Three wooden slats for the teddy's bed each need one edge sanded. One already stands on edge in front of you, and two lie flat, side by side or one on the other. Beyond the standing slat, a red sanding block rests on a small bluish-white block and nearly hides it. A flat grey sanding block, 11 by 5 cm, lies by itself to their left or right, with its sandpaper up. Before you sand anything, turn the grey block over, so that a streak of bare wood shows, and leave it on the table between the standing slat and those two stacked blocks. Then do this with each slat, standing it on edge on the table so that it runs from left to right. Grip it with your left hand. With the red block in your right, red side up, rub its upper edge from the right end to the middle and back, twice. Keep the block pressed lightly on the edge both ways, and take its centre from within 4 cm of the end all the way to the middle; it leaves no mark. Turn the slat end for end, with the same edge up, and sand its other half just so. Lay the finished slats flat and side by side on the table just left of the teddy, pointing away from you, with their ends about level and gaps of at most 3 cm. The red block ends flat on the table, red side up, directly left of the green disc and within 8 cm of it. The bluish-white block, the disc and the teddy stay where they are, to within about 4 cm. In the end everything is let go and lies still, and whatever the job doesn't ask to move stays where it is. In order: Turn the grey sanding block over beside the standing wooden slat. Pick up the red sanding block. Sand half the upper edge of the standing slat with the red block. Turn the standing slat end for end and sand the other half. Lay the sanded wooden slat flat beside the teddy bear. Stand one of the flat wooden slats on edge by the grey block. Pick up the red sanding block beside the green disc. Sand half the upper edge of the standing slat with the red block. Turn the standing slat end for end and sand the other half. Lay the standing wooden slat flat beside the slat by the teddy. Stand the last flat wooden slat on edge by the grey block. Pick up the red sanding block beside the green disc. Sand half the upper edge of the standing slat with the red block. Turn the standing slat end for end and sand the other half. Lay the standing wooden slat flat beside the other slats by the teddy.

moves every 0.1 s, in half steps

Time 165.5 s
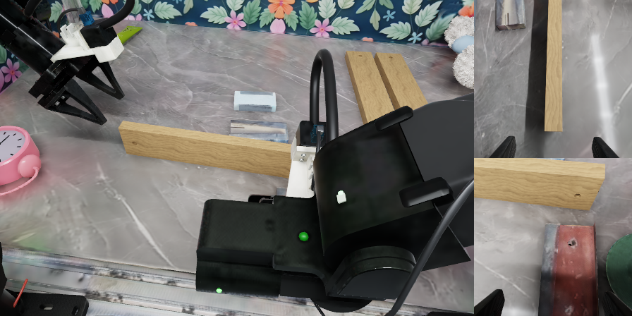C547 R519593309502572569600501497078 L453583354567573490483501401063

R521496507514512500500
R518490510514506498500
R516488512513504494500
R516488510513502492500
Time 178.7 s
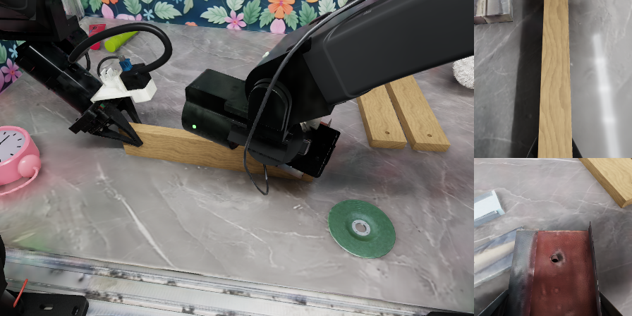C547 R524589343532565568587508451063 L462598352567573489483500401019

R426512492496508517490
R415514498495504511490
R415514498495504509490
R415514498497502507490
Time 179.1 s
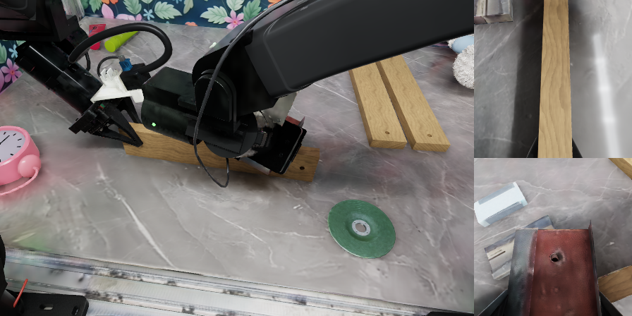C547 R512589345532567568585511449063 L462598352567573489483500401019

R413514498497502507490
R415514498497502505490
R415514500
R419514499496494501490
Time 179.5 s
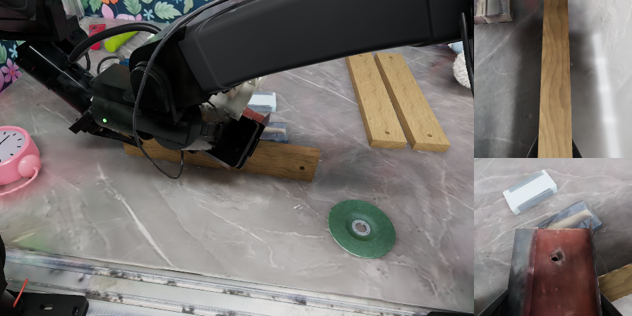C547 R498589347530567568585514449063 L462598352567573489483500401019

R423514497496484499490
R428514494497470496490
R429514496497460494490
R435512497499446494490
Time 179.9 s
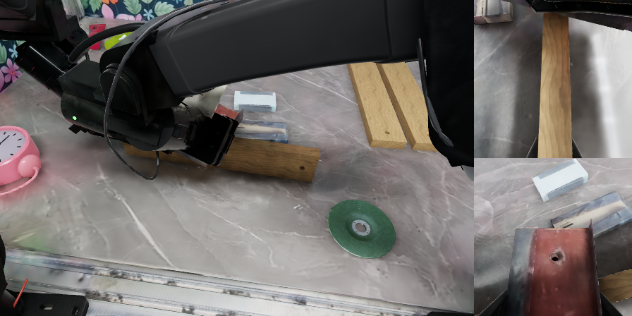C547 R489589348524567570590513457063 L462598352567573489483500401019

R443510498501438494490
R483516496497430482490
R514520498493426469490
R534522499491428463490
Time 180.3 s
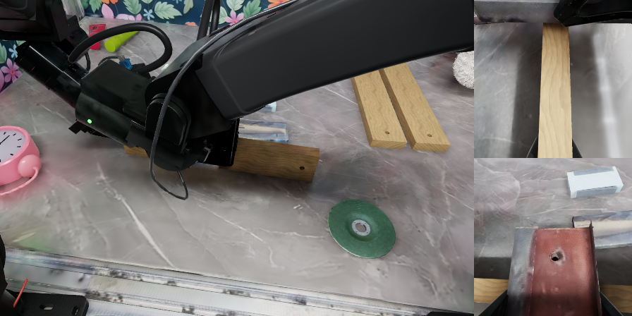C547 R488590345504564576600502492063 L462598352567573489483500401019

R547522503488434457490
R563520501489456463490
R576518495491472467490
R591520485492484473490
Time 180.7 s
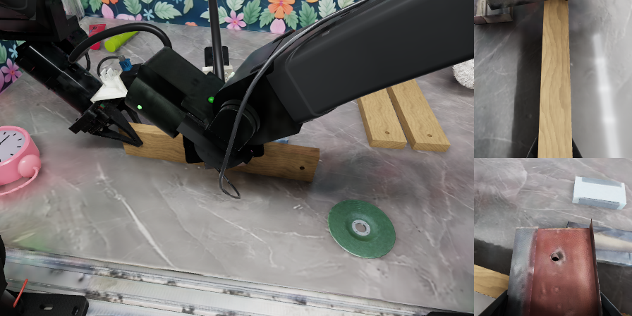C547 R495590346495565576599493512063 L462598352567573489483500401019

R600522480493490477490
R608522479491494479490
R608522479491496481490
R608522479491496481490
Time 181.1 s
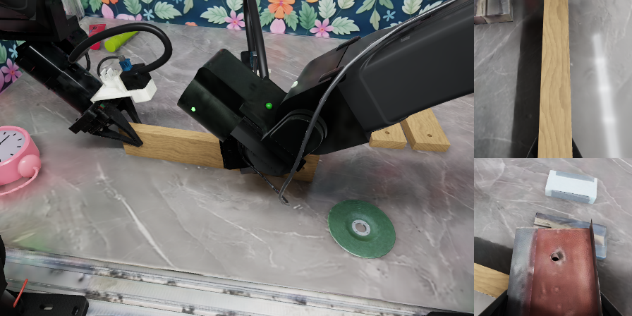C547 R507589344495565576599491514063 L462598352567573489483500401019

R608522477492496483490
R604522477492496483490
R602522475492496483490
R594522477492496483490
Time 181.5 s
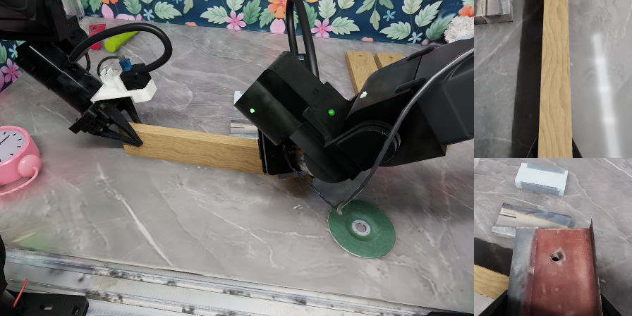C547 R522589342495565576599491514063 L462598352567573489483500401019

R589522475492496483490
R574522479492496483490
R560522481492496483490
R542522484492496485490
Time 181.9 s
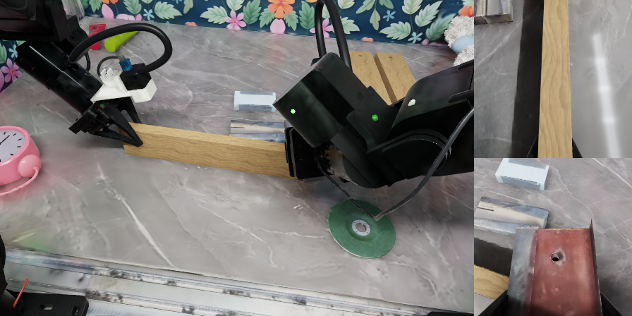C547 R530589341496565576599490514063 L462598352567573489483500401019

R534522485492498485490
R530522486492498485490
R528522486492498485490
R528522486492498485490
R528522486492498485490
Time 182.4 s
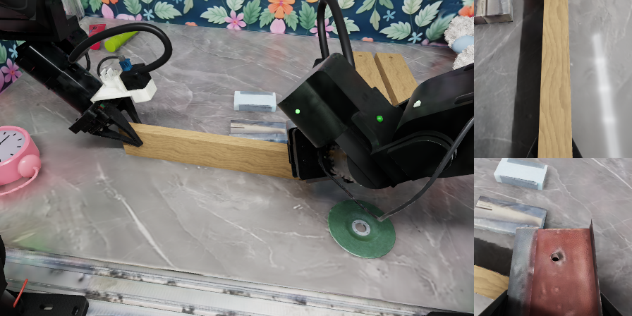C547 R530589340495565576598490515063 L462598352567573489483500401019

R526522486492498485490
R524522486492498485490
R520522487492498487490
R520522487492498487490
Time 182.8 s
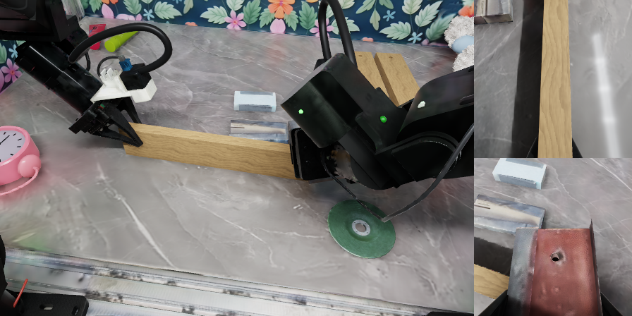C547 R531589340496565576598489515063 L462598352567573489483501401019

R520522487492500487490
R518522487492500487490
R518522487492500487490
R514520488489498493490 L500500500502500500540
R508516487488496500490 L500500500502500500540
R506500487487496508490 L502500500500500500539
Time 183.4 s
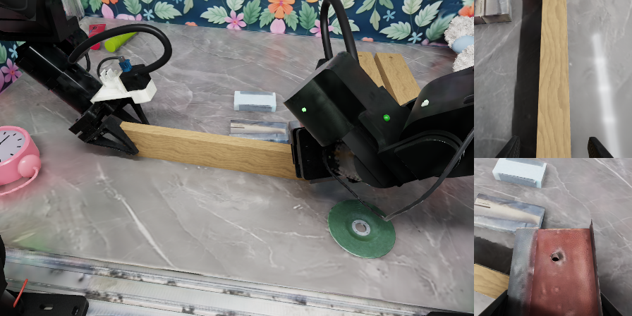C547 R532589340494566575598491516063 L462599352567573489483501402059

R504484487488496514490 L502500502500500502510
R506458497491492521490 L501498504502498502505
R501434508496488531490 L499500506
R519422532505478534490 L509494507505498505500
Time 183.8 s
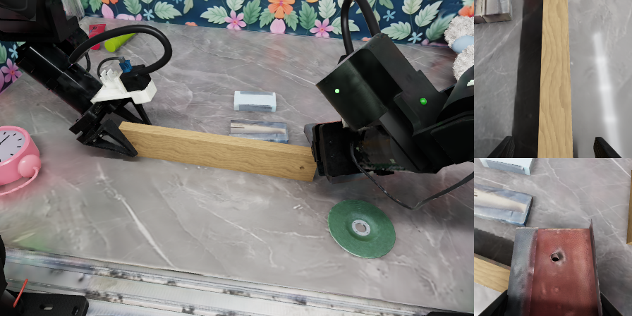C547 R539588339491573568598495517063 L462599353567574489483501402066

R530414552511468535490 L519490507507500509500
R565424576520464525490 L550482499507498523500
R581430589527458516490 L576476491507496535500
R588434594531458508490 L602478477506492554500
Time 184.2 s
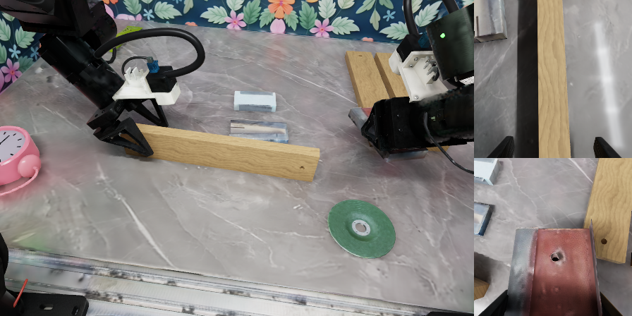C547 R561585346486575565598502519062 L472596350557581489478503403066

R585430597537458503490 L613484474503484566500
R551426588538462501490 L615492473505480576500
R524420583540466498490 L613490482510476581500
R490410574542470500490 L618494489512474581500
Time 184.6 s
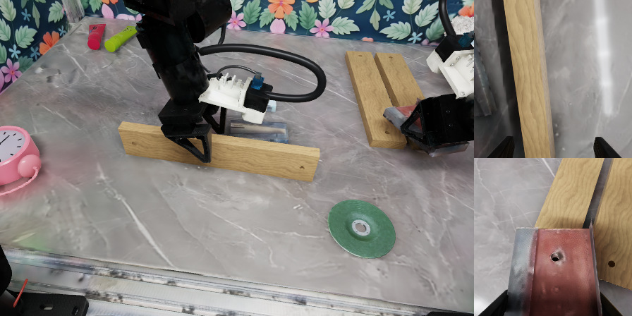C547 R575588351482577562596502526062 L493593343532594492473501404066

R480408570543478504490 L618504489512474581500
R477414562539484505490 L611516496513476565500
R478418560537490505490 L603522499515478550500
R482418561535492505490 L561532499509480535500
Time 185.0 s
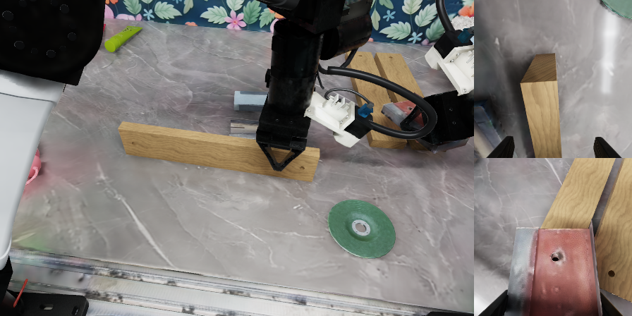C547 R575586352478575562594500533062 L520594341504600500475501403066

R484418561535494505490 L535538501506482525500
R486426555533496505490 L502536502503484520500
R490446540527496504490 L498528502502488514500
R492468525519498503490 L497518505503492510500
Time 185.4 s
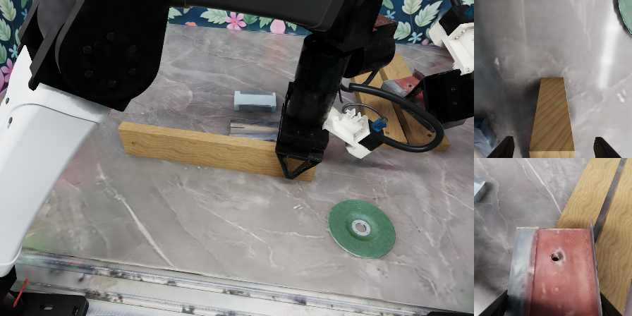C547 R573579358475567569593498536063 L525599341495600501481500402066

R497476519512500502490 L501512504503496508500
R498484512510500501490 L501510504503496506500
R499490506 L502510502
R501494504 L500512502
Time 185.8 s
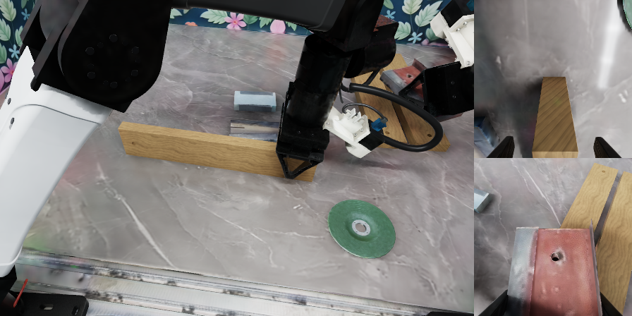C547 R573577360474564573593497536063 L525599341494600502482501402066

L500512502
L500510502
L500506500
hold
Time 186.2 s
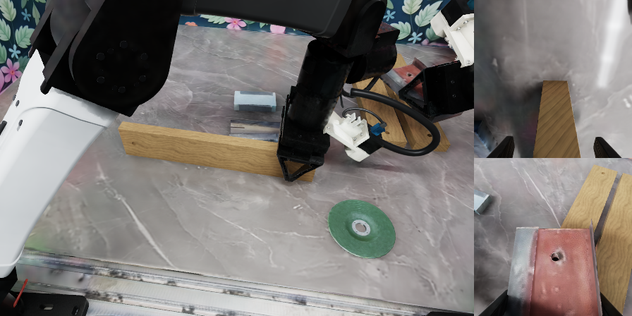C547 R573576360474563573593497536063 L525601342492600502483501401066

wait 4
R502502498
R502504498
R502504498
R502504498
R502504498
R502504498
R502504498
R502504498
R502504498
R502504498
R500504498
R500504498
R500504498 L500500500500502500460
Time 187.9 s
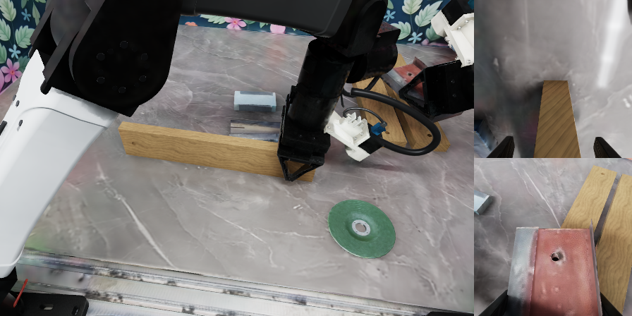C547 R573576360474563573593497536063 L525600342492600502483501401057

R500504498 L500500500500502500460
R500504498 L500500500500500500460
R500504498 L500500500500500500473
R502504498 L500500500500500500482
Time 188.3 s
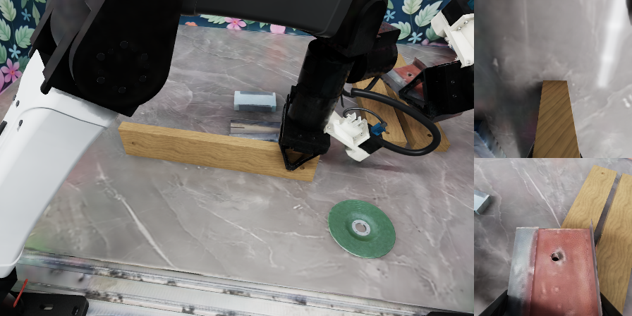C547 R573576360474563573593497536063 L525600342492600502483501401019

L500500502500500500482
L500500502500500500482
L493490497498500502490
L487482492497500505490
L484462498497492505490
L481442507496486503490
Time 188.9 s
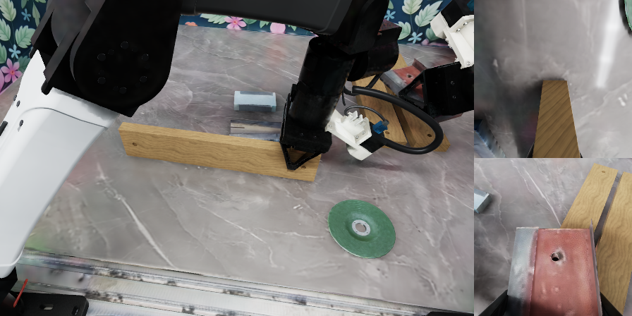C547 R573577360474564573593497536063 L525599341493600501484500401019

L454434531498464502490
L426438547497444505490
L387452569495416507490
L368450583495398507490
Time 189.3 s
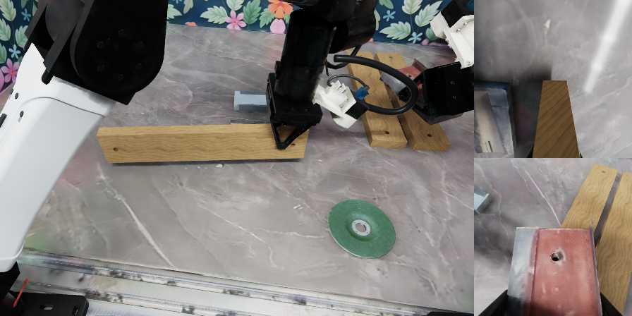C547 R573577360474564573593497536063 L518595350493600498511498401019

L374450583499390504490
L385450575498388502490
L402450563500388500490
L413452559500388500490
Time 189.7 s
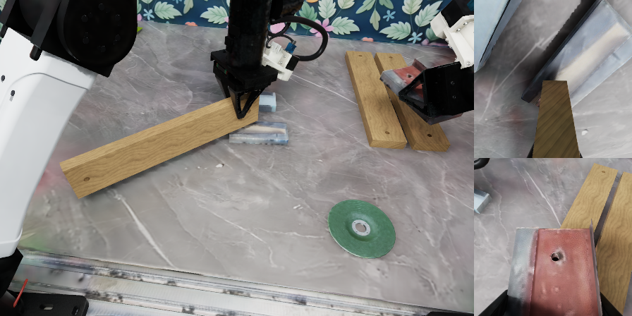C547 R573577360474564573593497536063 L501593365494600495556500417019

L418462550500386498490
L417470542498384498490
L419482528494384499490
L426484519493384497490
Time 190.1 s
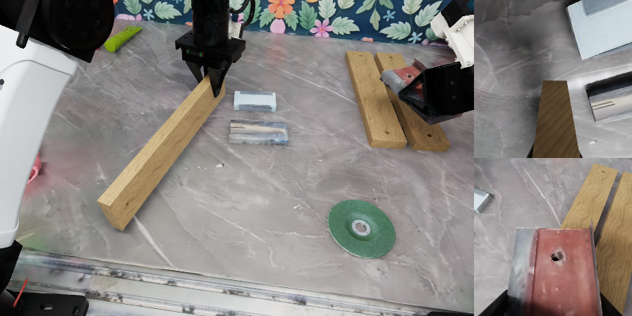C547 R573577360474564573593497536063 L487591377498600496594501466019

L434484503495382495490
L442478492497382490490
L449464479501382490490
L456450474506380487490
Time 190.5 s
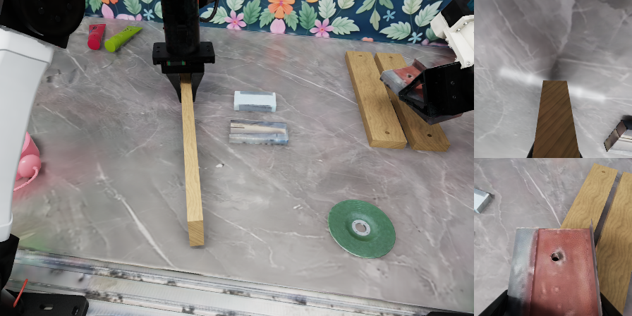C547 R573577360474564573593497536063 L475595376499600492598503522019

L458448462508380487490
L460454449506380485490
L463462437506380485490
L466468430506382485490
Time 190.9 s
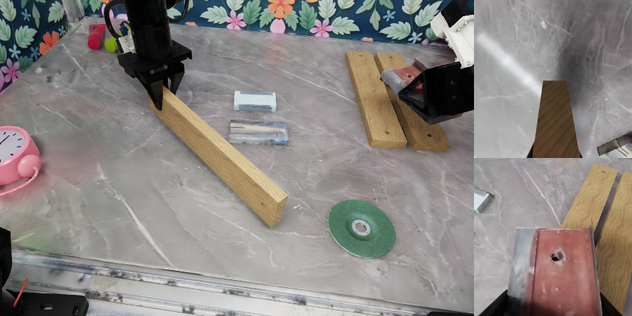C547 R573577360474564573593497536063 L466592365501600494571503571019

R514502500501520492490 L471472427506386485490
R527506502501538482490 L476476431506392485490
R493512481500554484490 L487488449508412483490
R460516463501564490490 L493500467508430483490
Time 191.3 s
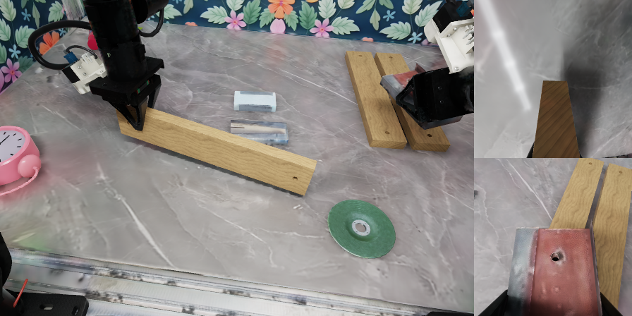C547 R570579357487566574596490525063 L460593352502600497531503595019

R429522441499574492490 L505512489508456483490
R425526430499586492490 L510520503508474485490
R424518432501594494490 L515520508508486485490
R423498442510600497490 L516520510506492485490
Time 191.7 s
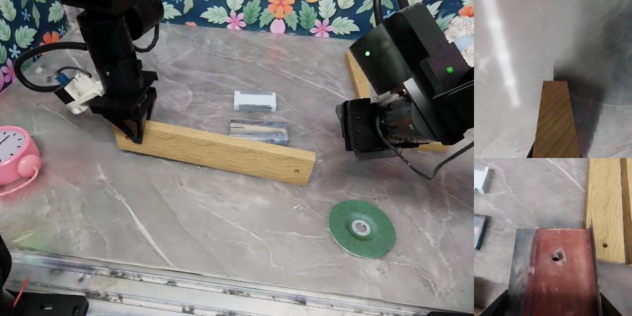C547 R548585345508571570599487502062 L459598350504600497520502598019

R418478461521602509490 L511518508504494487490
R413474470527600516490 L507518507503496492490
R430478478527584518490 L505516505503496492490
R451484481524570515490 L502516502501496494490
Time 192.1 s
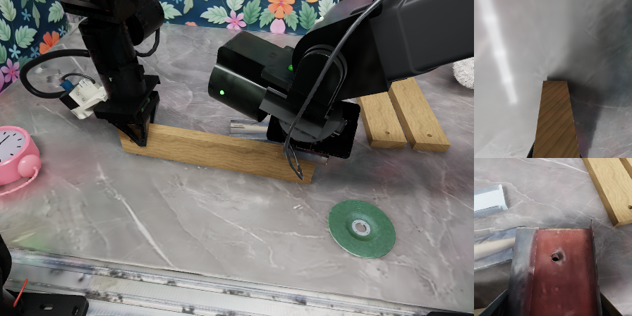C547 R529583343525569567595497468062 L461599351507600498520500598019

R496488486519548505490 L500512500501496496490
R525488492513530494490 L500508502
R534490495508516489490 L498506500
R526490498506508485490 L498506500
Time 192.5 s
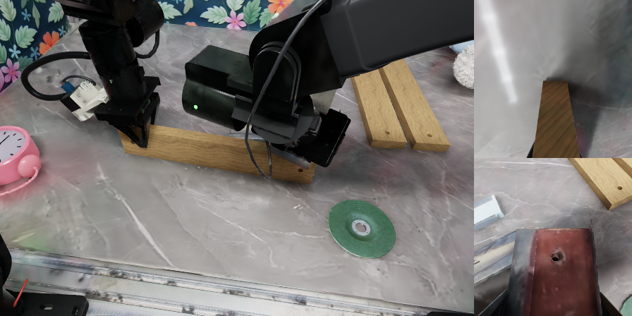C547 R526582341533568565586506450062 L461600351508600498519500598019

R520490501506504485490 L498506500
R516490502506502485490 L498506500
R512492502504502487490 L498504500
R506496501503500490490
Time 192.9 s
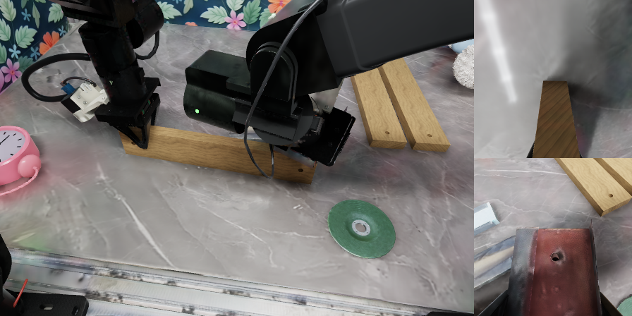C547 R528581341537565566585504448062 L461601351508600498519500598019

R504498499501500494490
hold
hold
hold
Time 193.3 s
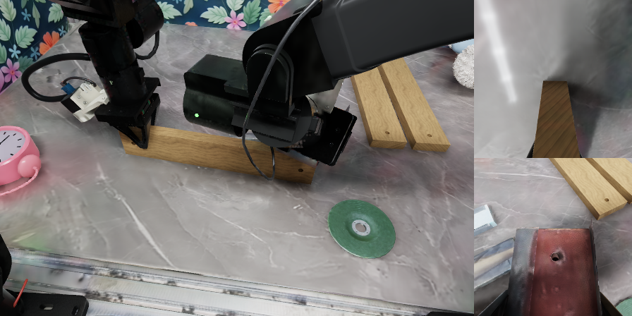C547 R529581341539564566585502448062 L461601351508600498519500598019

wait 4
R498516498
R497532496
R499538496
R501542496
R502536498
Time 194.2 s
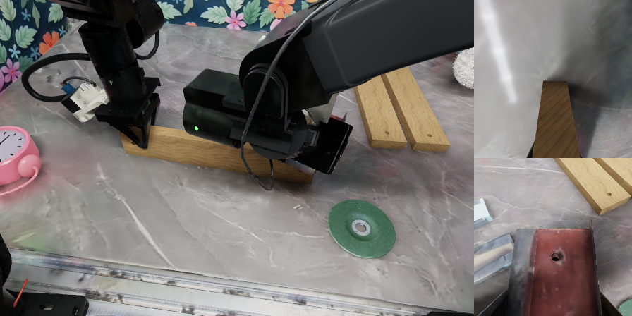C547 R529585341539564566586501448062 L461601351508600498519500598019

R500530500
R500526500
R502526500
R503530493496502501490
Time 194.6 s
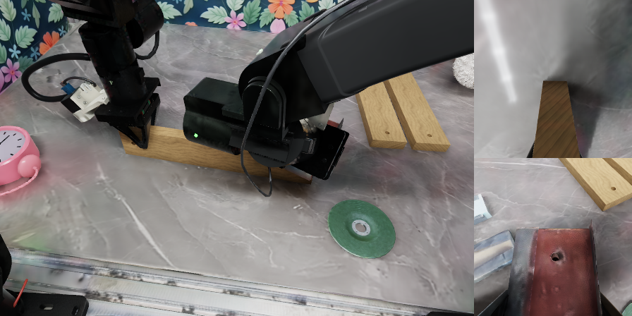C547 R528588341539564566585502448062 L461601351508600498519500598019

R505534489490502501490
R487528492493502511490
R469520496497500523490
R450516501500500526490
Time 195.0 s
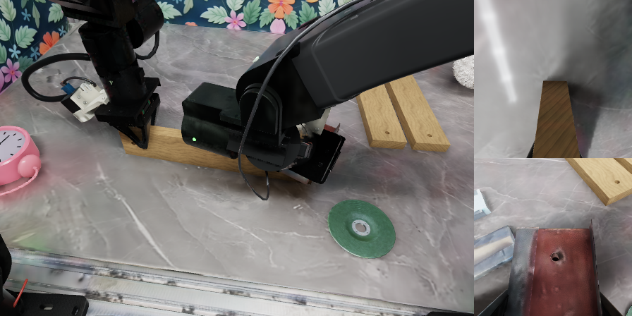C547 R527590341538565566585503448062 L461601351508600498519500598019

R436514503500500528490
R418512506500502526490
R412514508497502521490
R416518508496502515490
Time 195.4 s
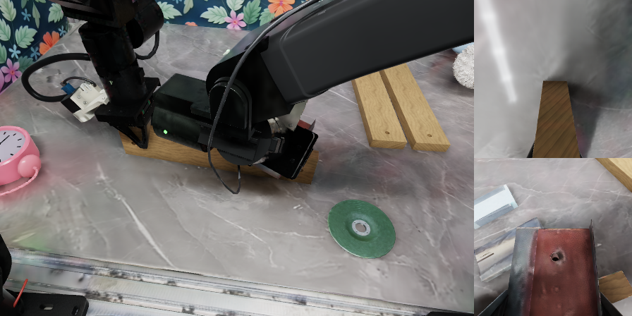C547 R516589343532566568585511449062 L461601351508600498519500598019

R426520505493502511490
R428520502493502507490
R423520501491502507490
R421522501491502505490
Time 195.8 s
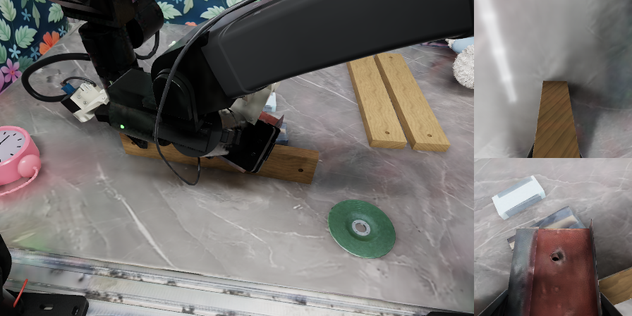C547 R503589346531566569585513449062 L461601351508600498519500598019

R425522501491504505490
R431522500490496503490
R435522497492486501490
R439522497492472499490
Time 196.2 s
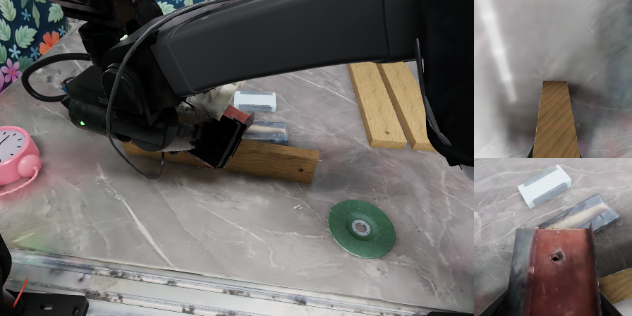C547 R493589347529566570587513452062 L461601351508600498519500598019

R433522497493460497490
R437520501496448499490
R445518500496438499490
R456516502495454507490
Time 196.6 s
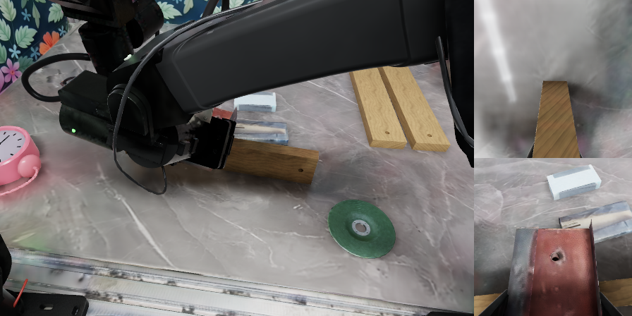C547 R488589346518563575596505473062 L461601351508600498519500598019

R458516504492470513490
R460514506492484515490
R466514505492490517490
R472514502491494520490
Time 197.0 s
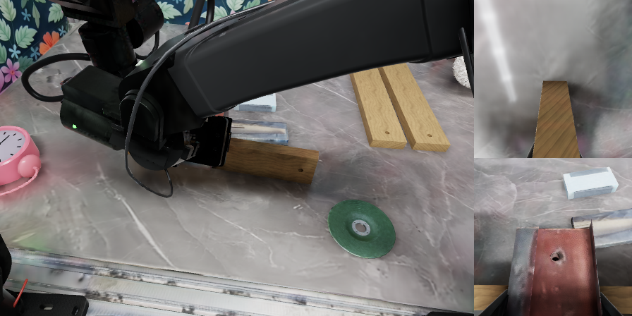C547 R486590346512563576598503482062 L461601351508600498519500598019

R474514502491496520490
R478514501490496518490
R478514501491498520490
R478514501492498517490
